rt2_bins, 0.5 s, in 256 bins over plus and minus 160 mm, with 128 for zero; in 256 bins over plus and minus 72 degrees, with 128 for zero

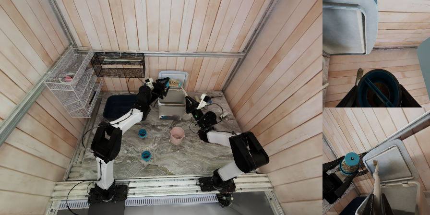R 425 -174 281, 89 36 26, 45 -74 -50, 9. L 499 -55 343, 64 -75 17, -7 16 98, 56. Camera -92 52 865, 61 -8 -79, -9 -100 3

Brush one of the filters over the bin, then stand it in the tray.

0 123 142 119 141 134 134 255 129 129 130 122 135 127 211
